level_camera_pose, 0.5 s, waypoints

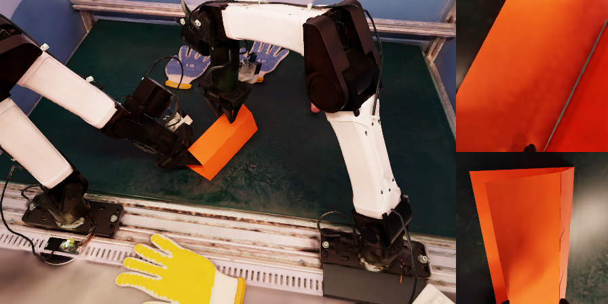R -10 559 569, 0 100 -1, 78 -1 -63, 33. L -70 639 495, 72 69 1, 69 -72 4, 0. Camera 657, 0 78 63, 100 1 0
R498640392500600499578499437033 L483660374572569501569428504000

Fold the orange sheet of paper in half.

R498640392500600500578500437034 L484659375574567501567426502000
